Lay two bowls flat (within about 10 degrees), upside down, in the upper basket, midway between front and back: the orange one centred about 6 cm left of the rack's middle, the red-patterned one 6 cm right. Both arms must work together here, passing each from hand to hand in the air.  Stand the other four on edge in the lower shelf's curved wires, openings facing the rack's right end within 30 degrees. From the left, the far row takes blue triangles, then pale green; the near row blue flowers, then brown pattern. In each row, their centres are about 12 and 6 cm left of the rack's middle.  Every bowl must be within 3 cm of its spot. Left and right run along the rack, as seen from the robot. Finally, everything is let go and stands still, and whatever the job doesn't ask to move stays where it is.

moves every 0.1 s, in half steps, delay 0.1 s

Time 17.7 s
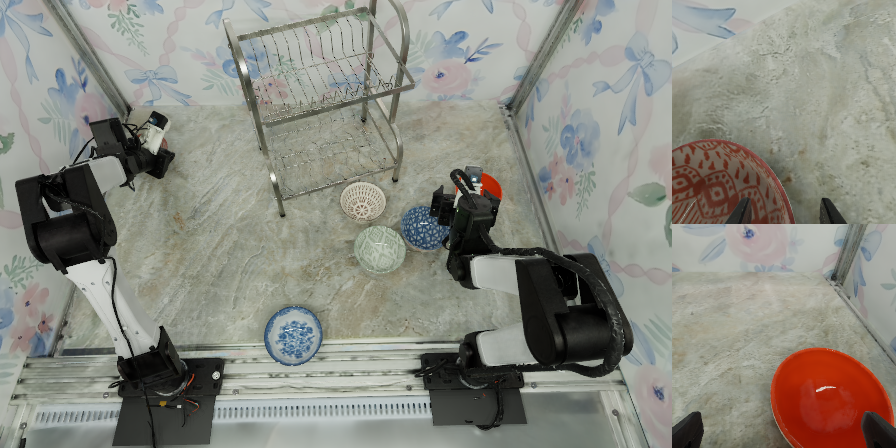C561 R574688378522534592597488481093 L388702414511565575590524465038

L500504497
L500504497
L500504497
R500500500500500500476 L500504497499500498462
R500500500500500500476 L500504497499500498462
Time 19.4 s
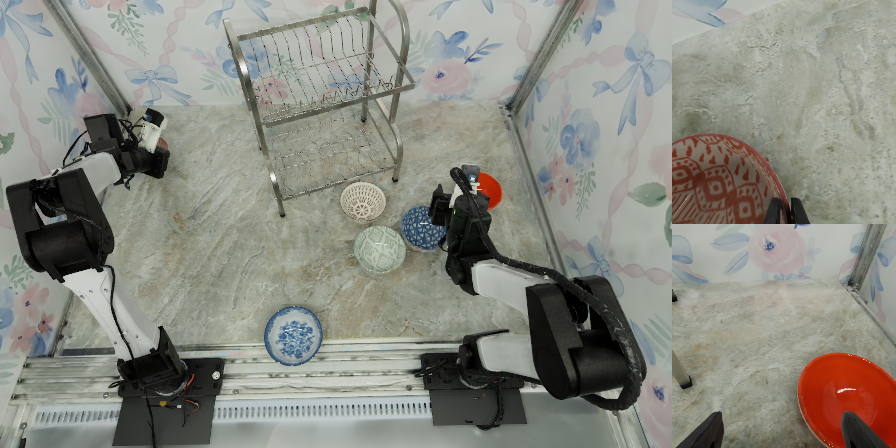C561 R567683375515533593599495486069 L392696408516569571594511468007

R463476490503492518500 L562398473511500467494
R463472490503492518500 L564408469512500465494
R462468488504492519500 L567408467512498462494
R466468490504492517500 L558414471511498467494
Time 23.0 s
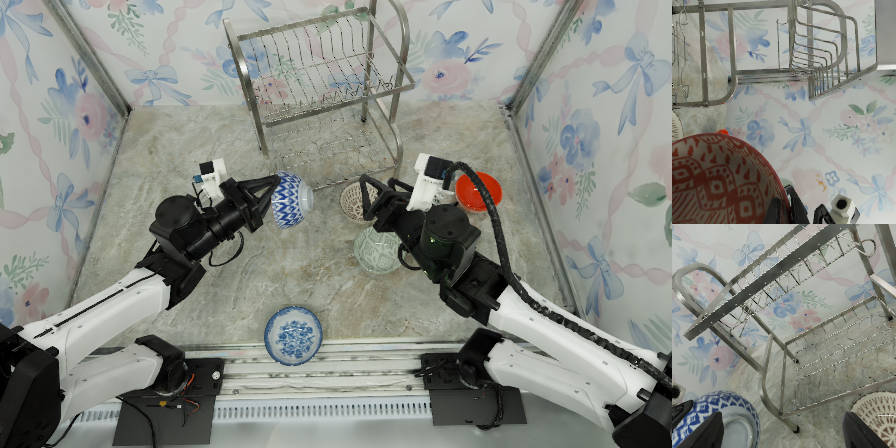C561 R518642351453511588575558533069 L475648356571496571499400495006

R481444484505496521500 L510394497516484444495
R478442484504494522500 L515388497517484441495
R469430478504490527500 L527382493517486434495
R465428476505490528500 L535374487516490430495
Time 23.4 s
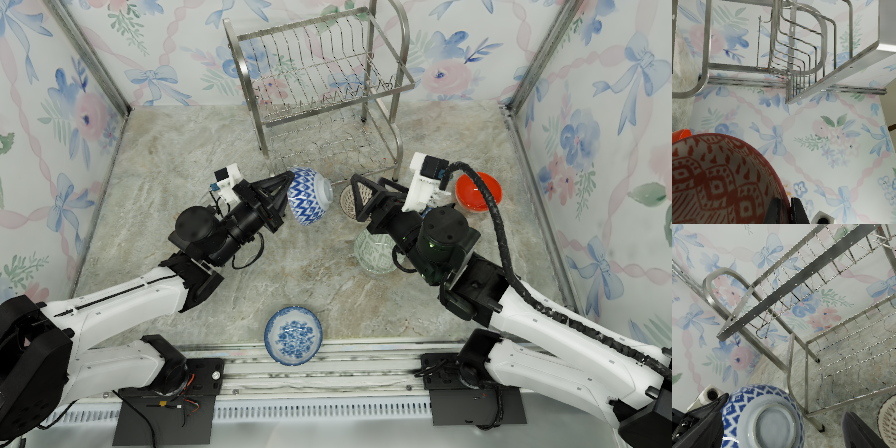C561 R513637348448507585569563537069 L482645355566486574482402498006

R478446484504494522500 L509370496520488439495
R490462493504498517500 L483370500523486449495
R501470502504502512500 L468384500523488459495
R503472500504504509500 L472398498521490468495
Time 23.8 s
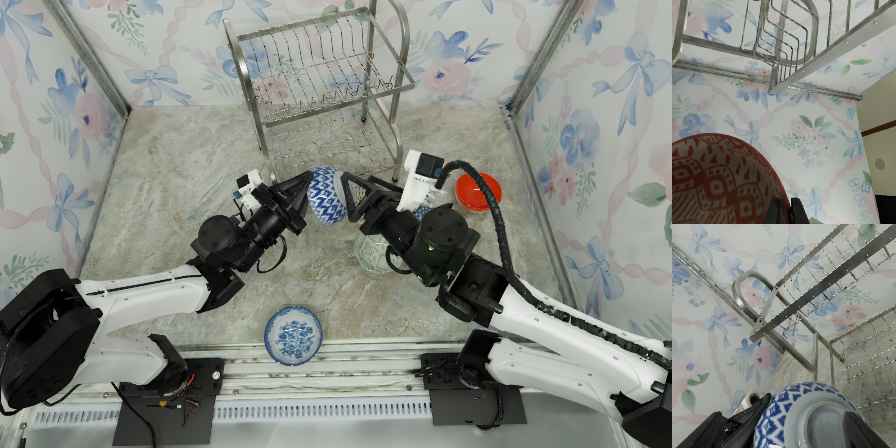C561 R509632345444503583562567540069 L489641354562477575467406499006

R503476500503504508500 L478408496520494473495
R503476500503502508500 L481412494520496476495
R503476500503502508500 L483420493518496477495
R501484502502500506500 L484440492514498482495
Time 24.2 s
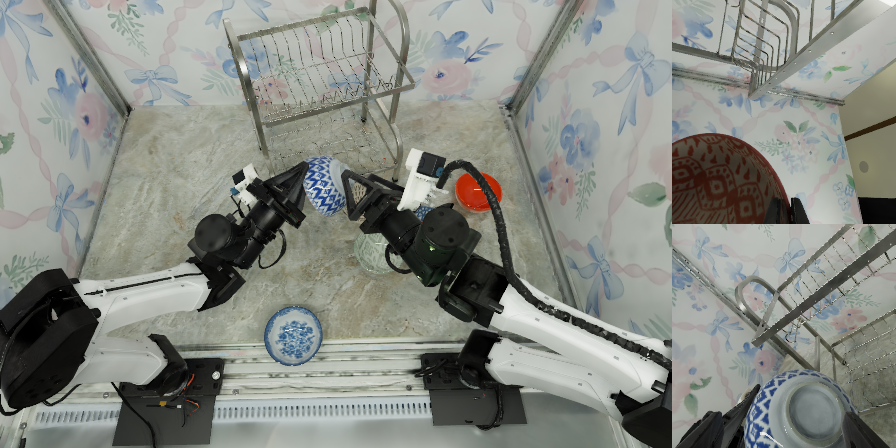C561 R509631345444501583561568540069 L487635355557470576461408494006

R501492502 L489462491510498490495
L494482495505500497495
L499496498
L503504500
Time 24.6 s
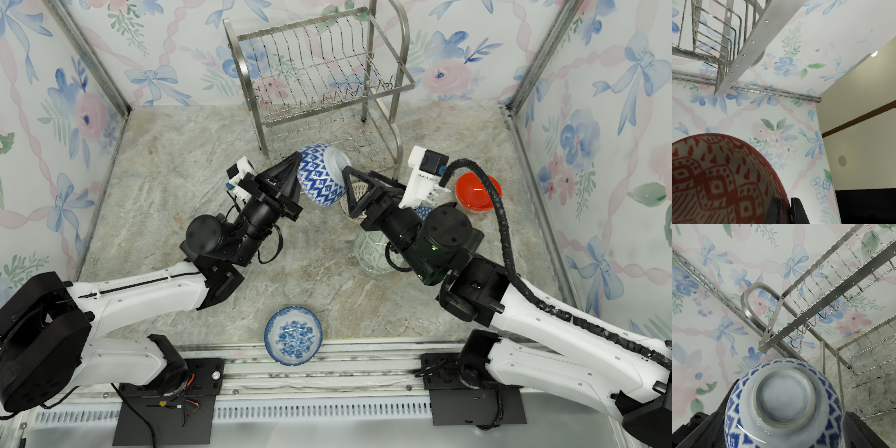C561 R509629345445499583560569541069 L485628354554462575454412488006

L504508502
L504506502
L504506502
L504508502
L503508500
L503508500
L503508500
L503506500
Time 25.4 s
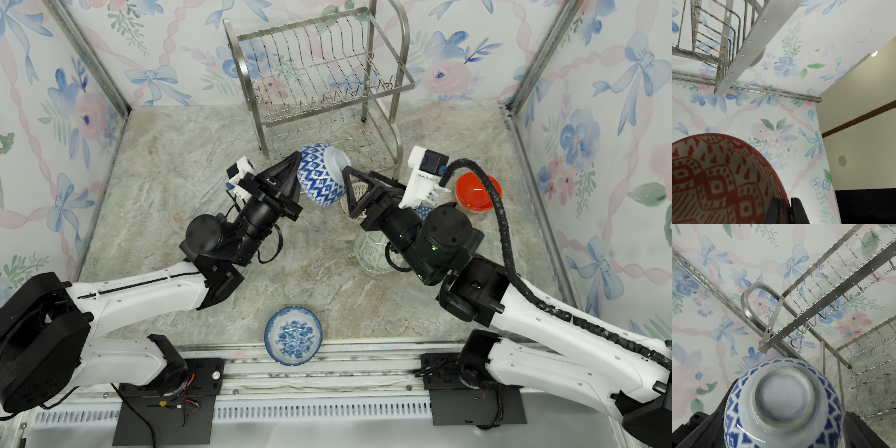C561 R509629345445499583560569541069 L485628354554462575455412489006

hold
hold
hold
R488506514
R476508525498498501500
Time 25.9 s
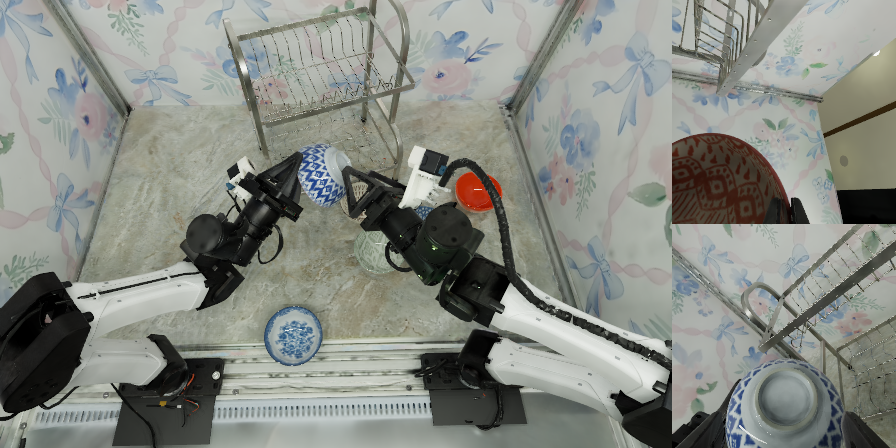C561 R509629346445499583560569541069 L486629354555463575455411489006

R471508531
R473498524500496507500
R478484518503494510500
R482480513505496511500
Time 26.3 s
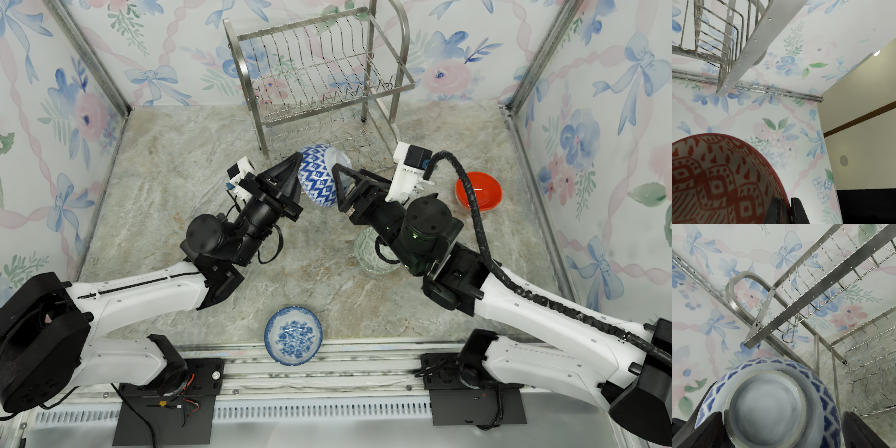C561 R505634350444503583561569539069 L486629354555463575455411489006

R484484512504496509500
R485488510503496508500
R485492510502496506500
R485494510
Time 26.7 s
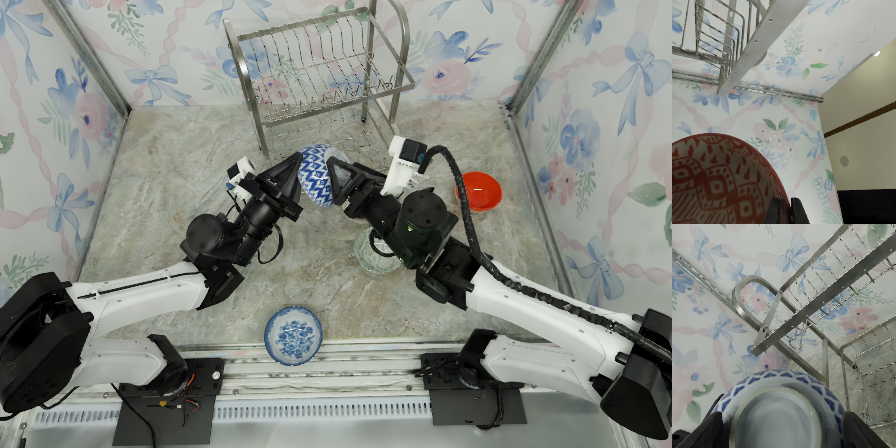C561 R503632353443500582558571540069 L486629354555463575455411489006

R486498508
R491498504
R493500500
R493500497
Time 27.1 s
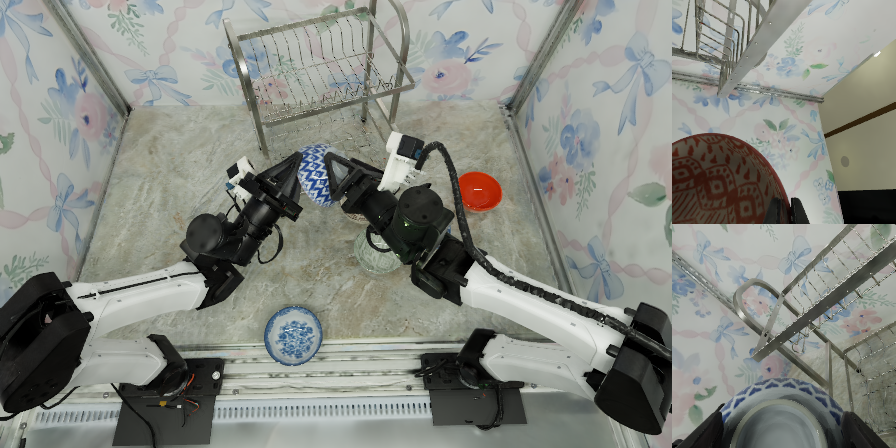C561 R502632354443499582557571541069 L486629354554463575455411489006

R493500497
R493500497
R493500497
R494500499
R496500498
R496500498
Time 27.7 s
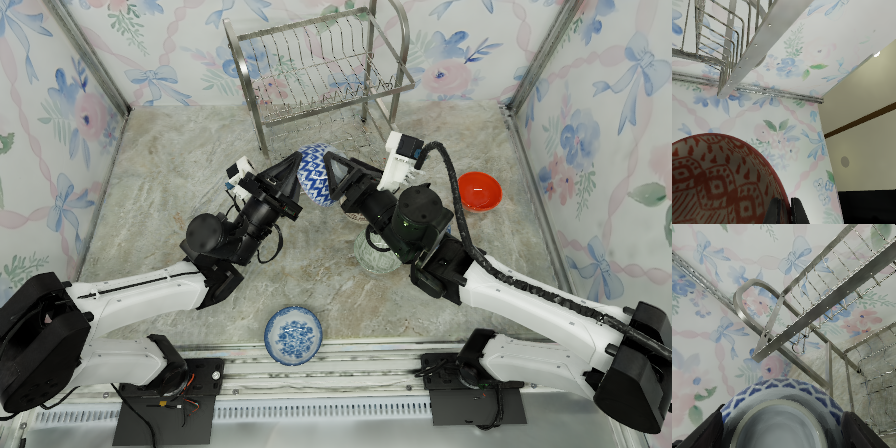C561 R502632355443499582557571541069 L485629354554463576456411489006

R498500497
hold
R499500498500498500461
R499500498500498500461
R495504496499498498480
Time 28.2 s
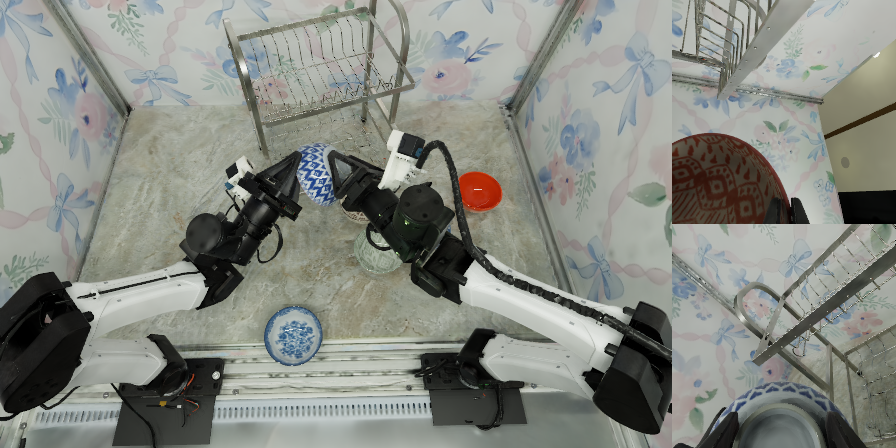C561 R502631355444498583557571541049 L485629355554463576456411489006

R494506495499496498484
R495506496497498500484
R495506496499498498484
R495506496
R497506495
R497506495
R495506496
R495506496
R498506497
R498506497
R498506497
R498506497
R498506497
R498506497
R498506497
R498506497
R499506498
R499506498
R496506498 L502500499500500500533
R496506498 L500498500500500500533
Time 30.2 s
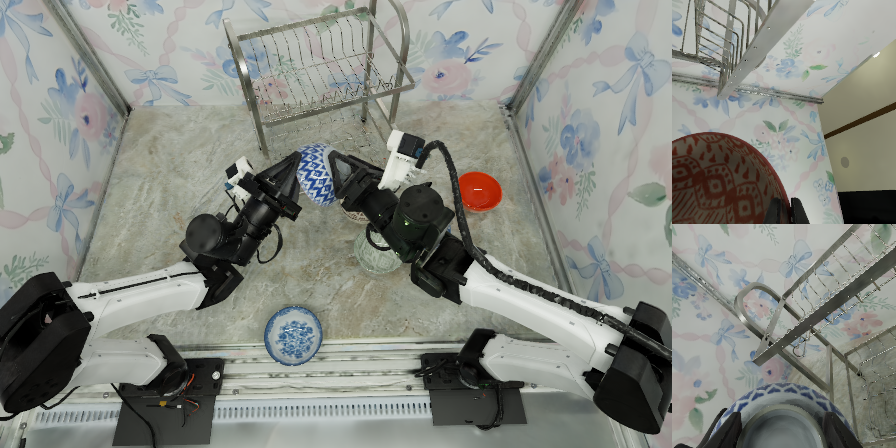C561 R502631355443498582557571541048 L485629354554463575455411489010

R501502502 L501502502500500500523
R517490517503508500490 L502510506
R517490517503508500490 L500510507
R515490514503508500490 L499508506
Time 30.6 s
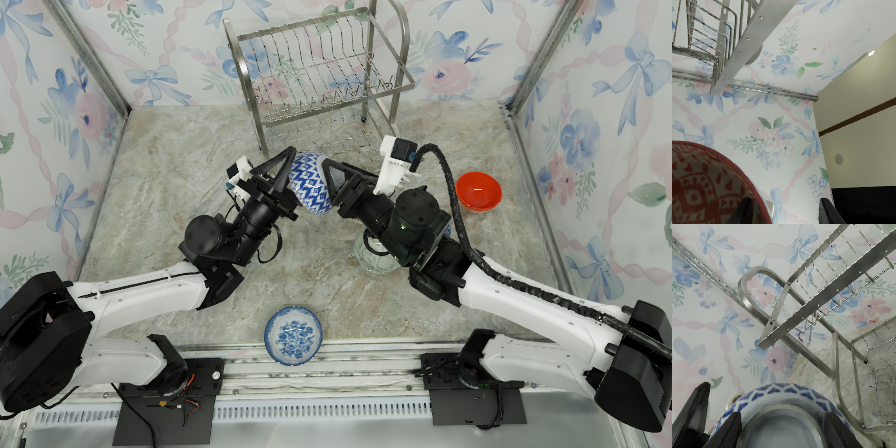C561 R499633353439500579555572542048 L485628354554461574453412488037

R514488512503508500490 L479520488
R514488512503508500490 L457536471
R513486511504508502490 L442546460
R518450519509508499490 L434524463502492506500
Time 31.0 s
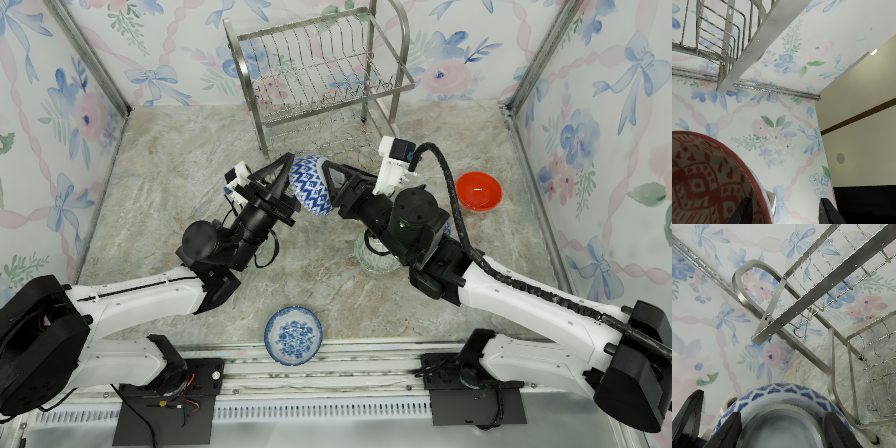C561 R499635353439503579557571541048 L483631351555462574454412489037

R519414523511508495490 L434500476503488508500
R521390529513508488490 L434490483505484511500
R518386532514506485490 L440494491503482515500
R512402533512502479490 L451516501496482522500
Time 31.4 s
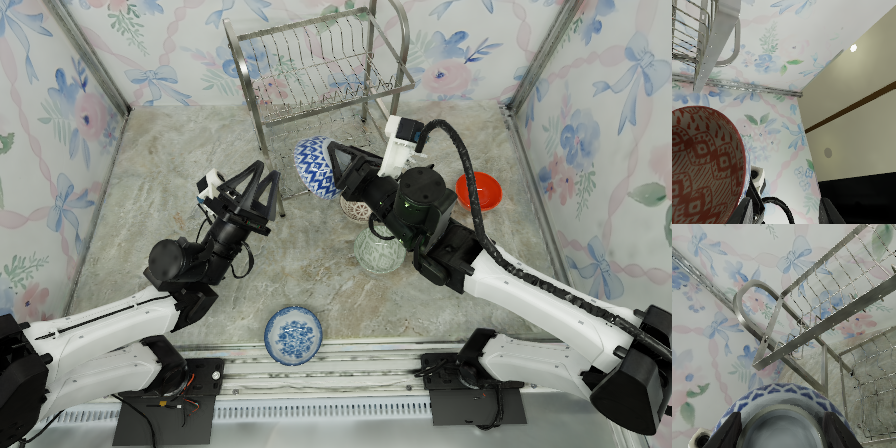C561 R502625358443502582562566541048 L472624344551454573451415480037

R509424533507500475490 L464530508490482527500
R504434539506498474490 L471532511490482527500
R501434546506498474490 L475530513489484525500
R498436546507496475490 L478528518490484524500
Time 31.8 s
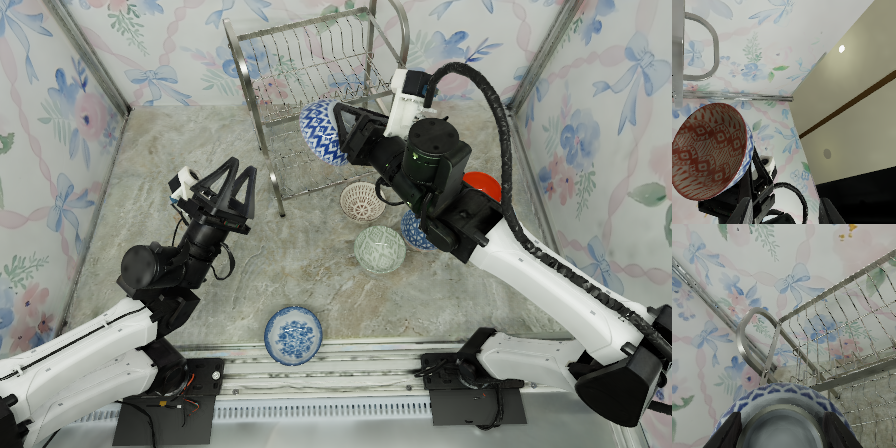C561 R505612365447506584571557541048 L465619342547452574456414473037

R498442553510496476490 L482522516491486521500
R496448557510496476490 L485514513491488519500
R494450561510496476490 L484510512493488517500
R492456567510496476490 L485512510493488515500
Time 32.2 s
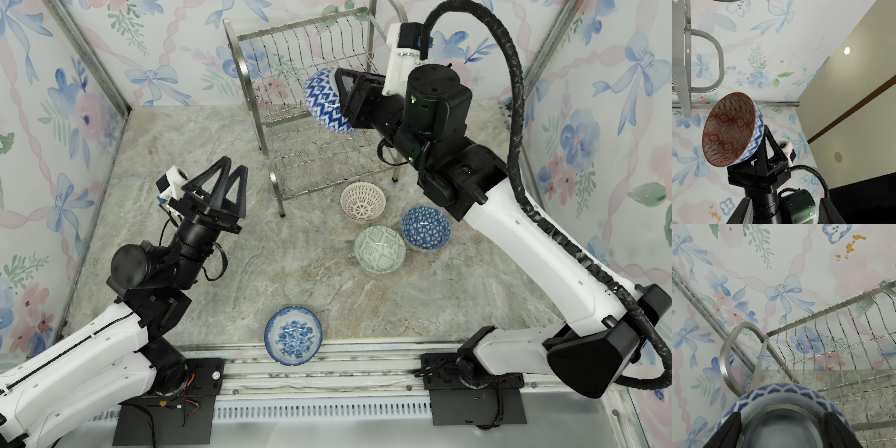C561 R505605377449511585579545541048 L462619342547455576461412472037

R491462570510496476490 L489516513492490513500
R492466572511498477490 L492520513491492511500
R494476573511498477490 L493520515493492510500
R492484575511498477490 L494518512493492510500
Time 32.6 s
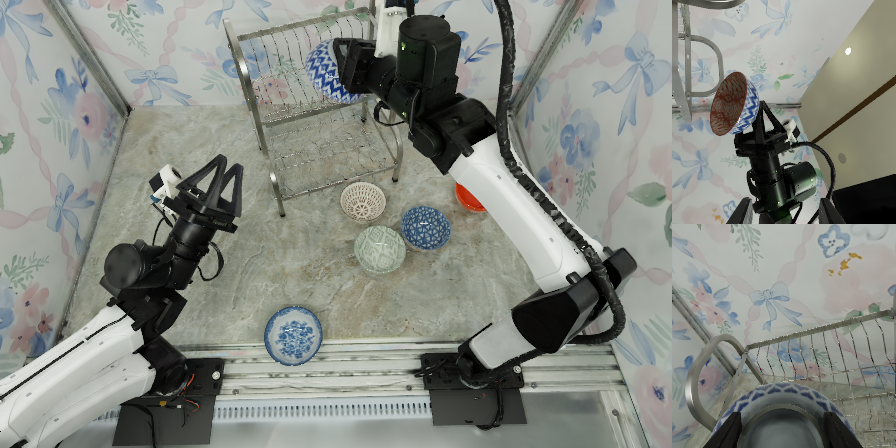C561 R504603391451516586585533542048 L461618342546456577464411471037

R494486573509496479490 L494518512494492509500
R494494573509496479490 L494518512494494509500
R495500572509496479490 L495516511493494507500
R494506568509496479490 L496514508495494506500
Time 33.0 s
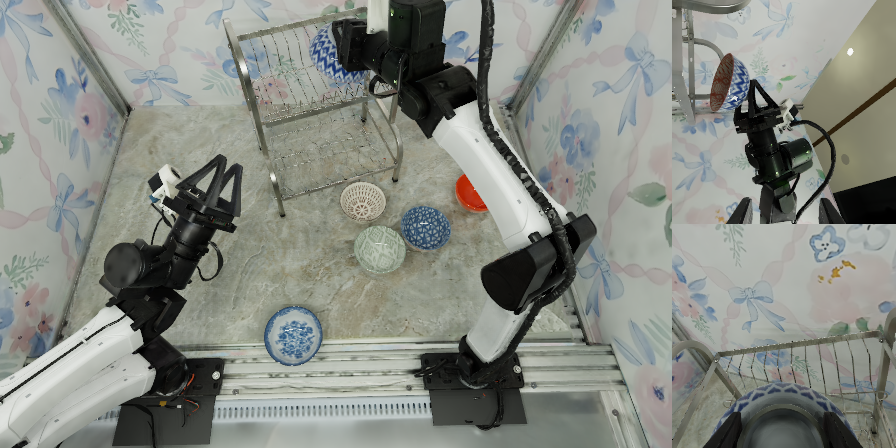C561 R504605405454521586588521542048 L460619342546457578466411471037

R495518565508496477490 L499510506496496505500
R495526562506498478490 L498506504
R497520544506498484490 L498502504
R498524536504498485490 L497498502
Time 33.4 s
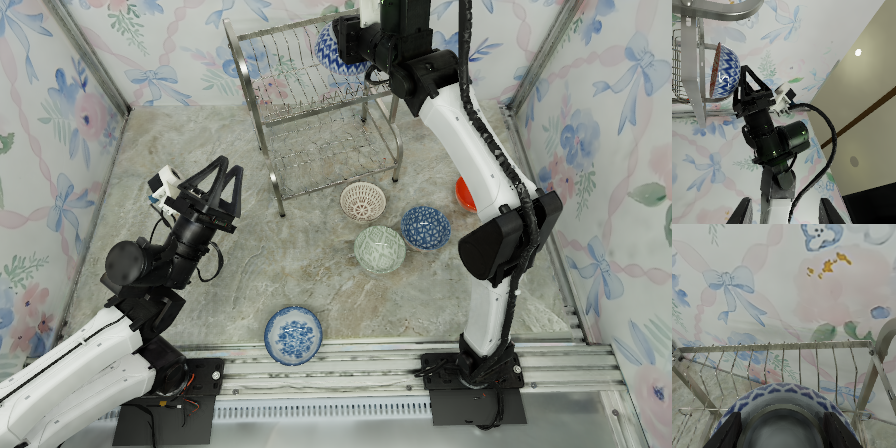C561 R504612416457527586590509542048 L460620343546460579469409473037

R501526529502496486490 L496498501
R503526525502498486490 L497498500
R505528521501498487490
R502518513501498492490
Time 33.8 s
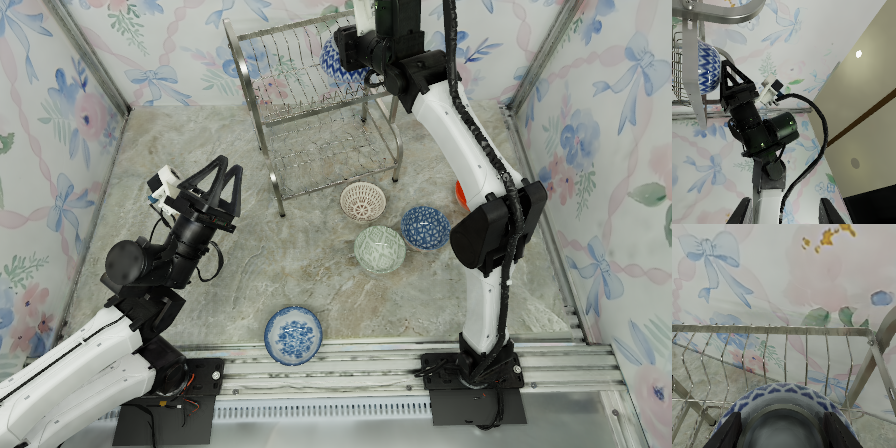C561 R505621421460534585591502542048 L460620343546461580469409473037

R499514508499498496490
R496514505498498497490
R496518505496498498490
R496518505494498499490
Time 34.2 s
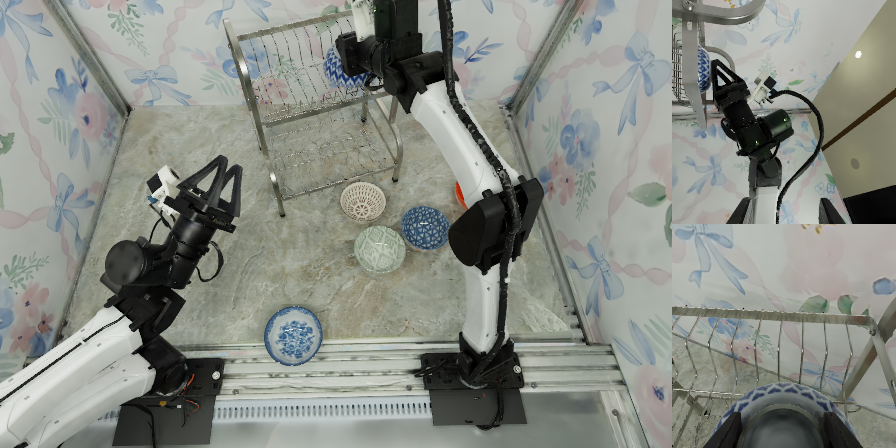C561 R505625422461538584590498543048 L460620343546460580469409473037

R496512505496500501490
R497502502
R495496503501500502490
R494500502
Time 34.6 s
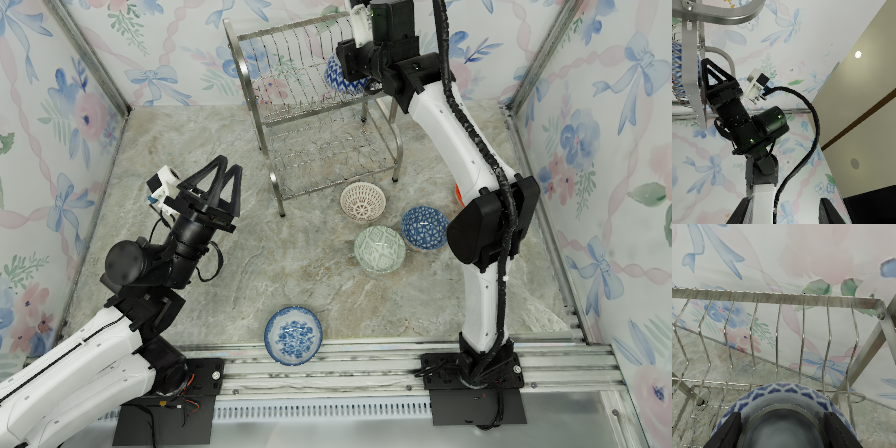C561 R505629423462542582590498543048 L460620343545460580469409472037

R494506502500498503490
R494506502
R494506502
R497506502
R494506502
R494506502
R494506502
R496506501
R497506500
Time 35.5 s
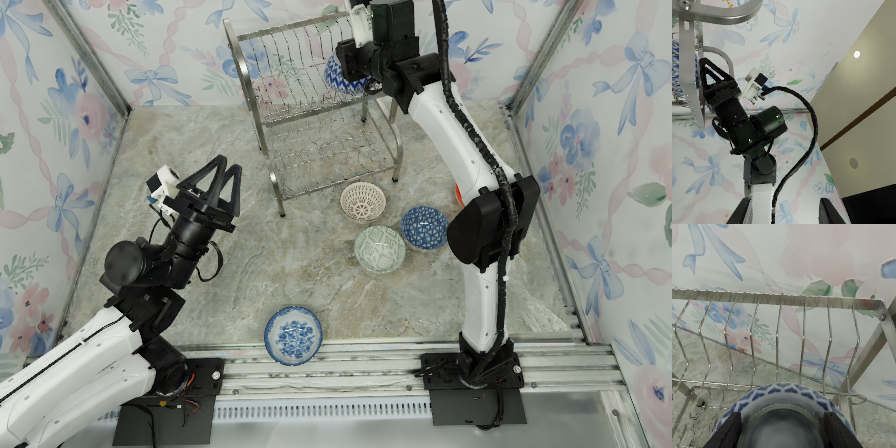C561 R505629423461541583590498543048 L460620343545460580469409472037

R497506500
R499504498
R500504497
R500504497
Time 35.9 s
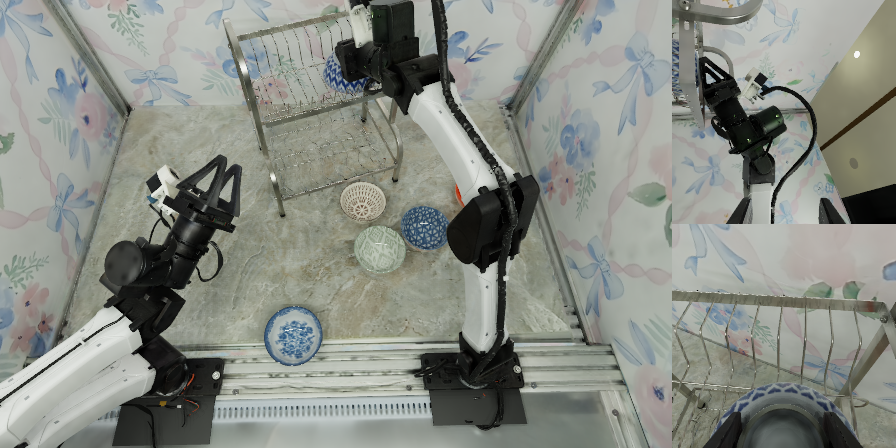C561 R505629423461540583590498544048 L460620343545460580469409472037

R499504498
R500504497
R500504497
R500504497
R499504498
R499504498497502500522
R500504497497500500522
R499504498497500500517
hold
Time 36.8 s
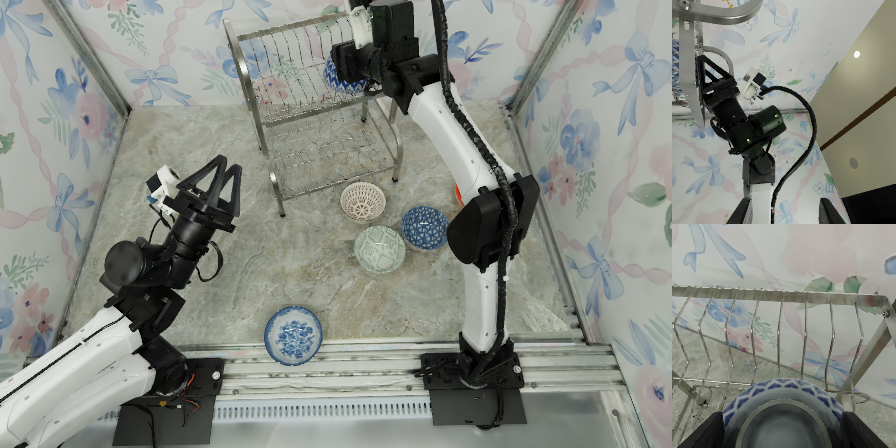C561 R505630423461542582590499543068 L460620343545460580469409472037

R498496501
R500496503
R500494503
R500494503
R500496503
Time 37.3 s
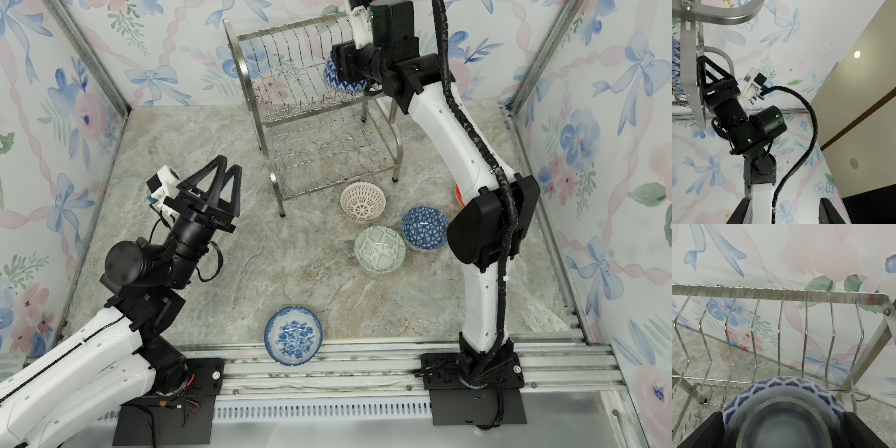C561 R505630422461542582590499544068 L460620343545460580469409472037

R500502503
R500506503
R500506503
R500504503
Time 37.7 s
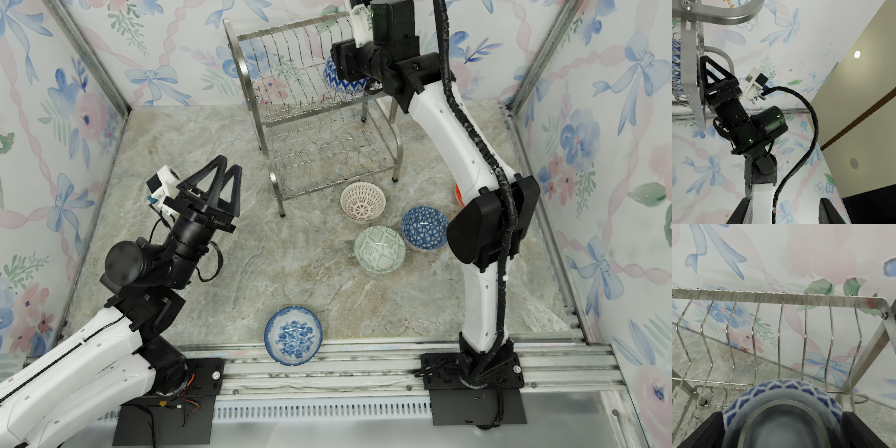C561 R505629423461542582590499544068 L460620343545460580469409472037

hold
hold
hold
R500476497507500503500
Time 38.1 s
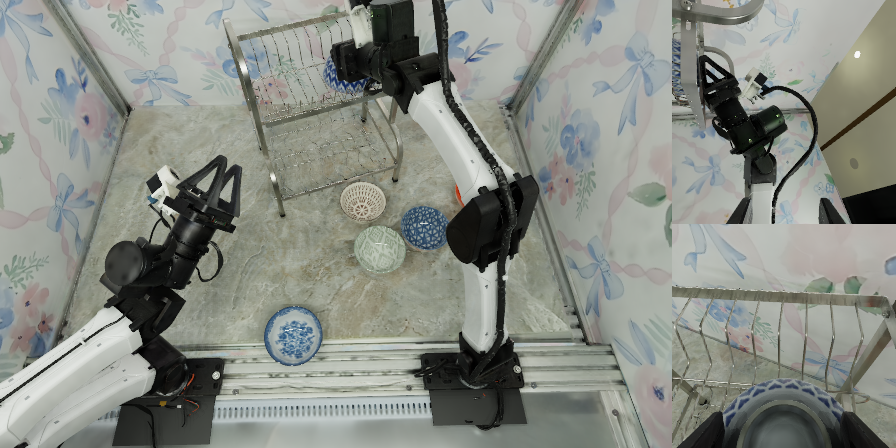C561 R505630423461542582590499544068 L460620343545460580469409472037

R503454493512500503500
R509438479515500507500
R517424466516500506500
R529412440515502507500
R537392422517504507500
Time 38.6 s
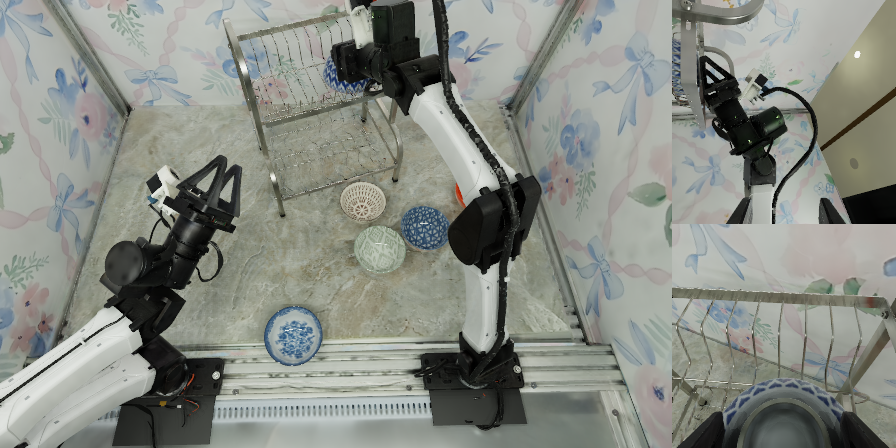C561 R506629422461541582590499544068 L460620343545460580469409472037

R548394409515508507500
R555408409511510505500
R556432413505514504500
R559466418497516500500
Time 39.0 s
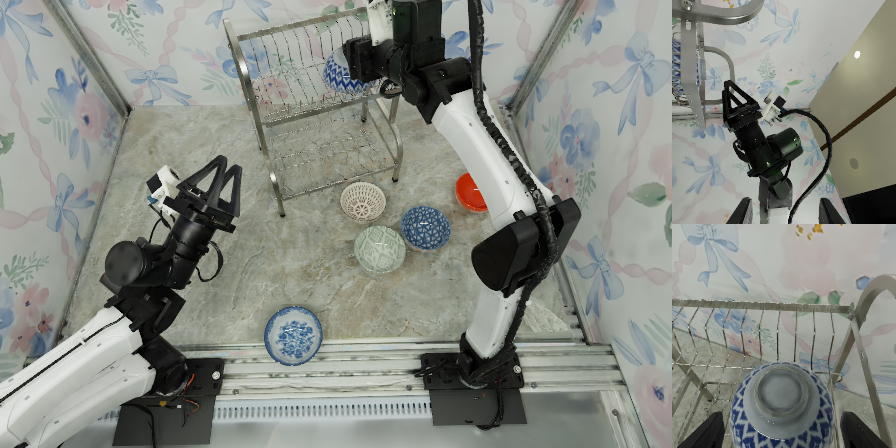C561 R512617410462536585591499542068 L460620343545460580469409472037

R565494419490518497500
R571508420487520495500
R555504439489516495500
R560508443489518495500
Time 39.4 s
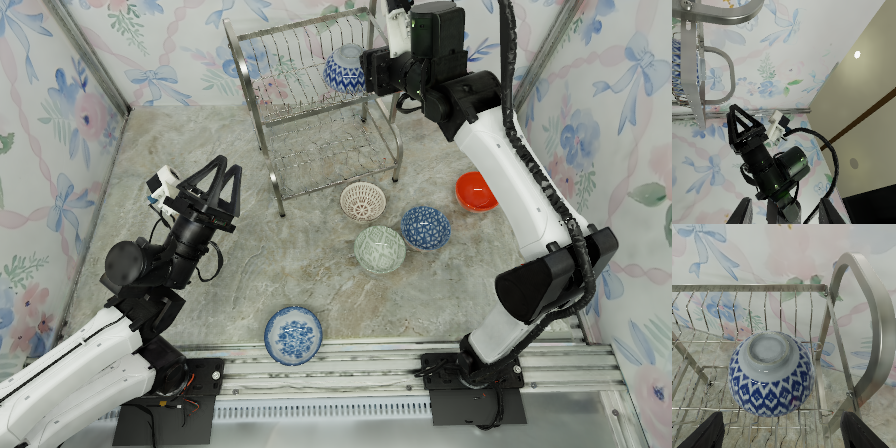C561 R520617400468540586593499536068 L460620343545460580469409472037

R565518443487520495500
R575536434481522494500
R563518447488518497500
R565524453489520495500
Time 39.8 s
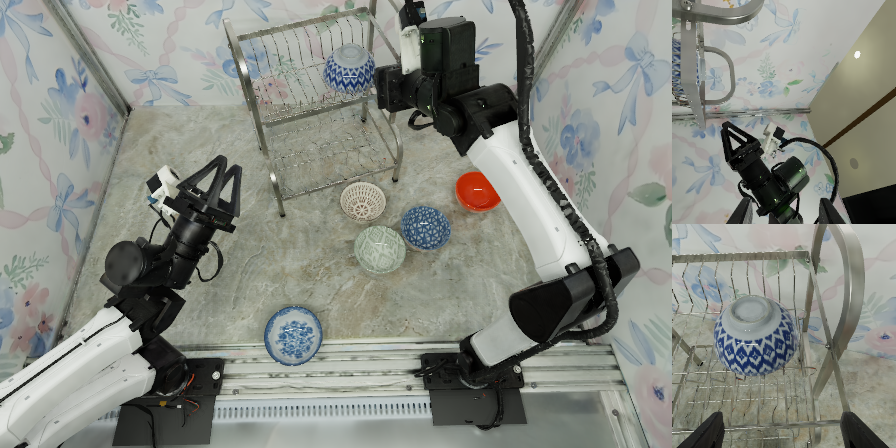C561 R526621393475547584596499529068 L460620343545460580469409472037

R566534458488522494500
R572550456483524493500
R574558462483526493500
R573558465484526492500
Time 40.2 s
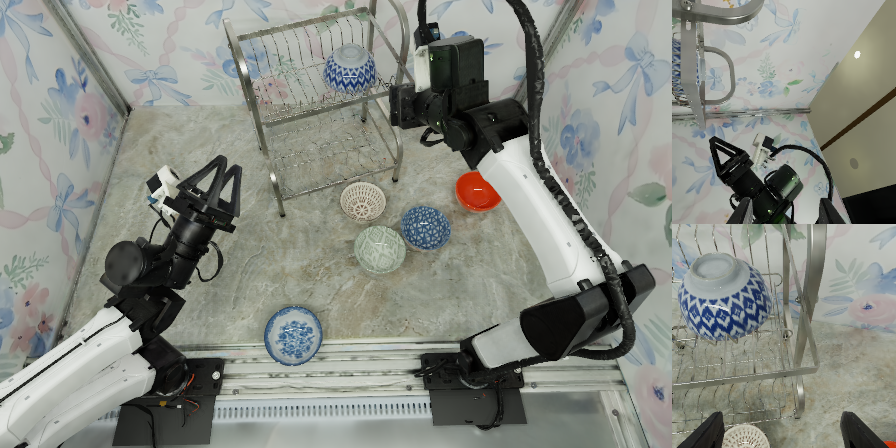C561 R534628388483554582598498521068 L460620343545460580469409472037

R572564466484526492500
R556540472488520494500
R554540476491520494500
R555542478491522494500
